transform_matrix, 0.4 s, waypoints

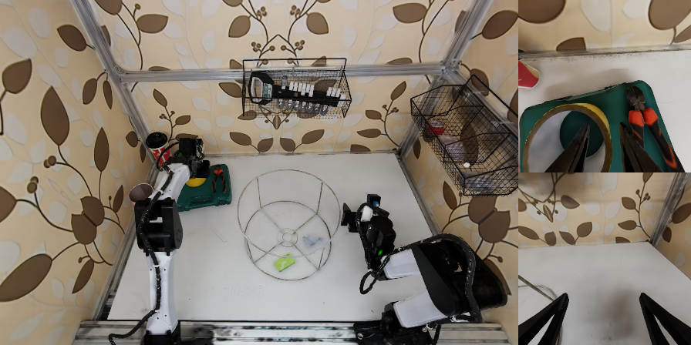R 359 -314 116, 96 -13 -23, -14 -99 -4, 93. L 618 243 96, 60 -10 -79, -16 -99 0, 37. Camera -107 42 879, 66 -3 -75, -9 -100 -4
right matrix: 0.226 -0.141 0.964 0.359 -0.067 -0.989 -0.129 -0.314 0.972 -0.036 -0.233 0.116; gripper: 0.093
left matrix: 0.782 -0.164 0.601 0.618 -0.131 -0.987 -0.098 0.243 0.609 -0.002 -0.793 0.096; gripper: 0.037

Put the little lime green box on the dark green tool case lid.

left matrix: 0.753 -0.328 0.570 0.537 -0.317 -0.941 -0.123 0.193 0.576 -0.088 -0.813 0.199
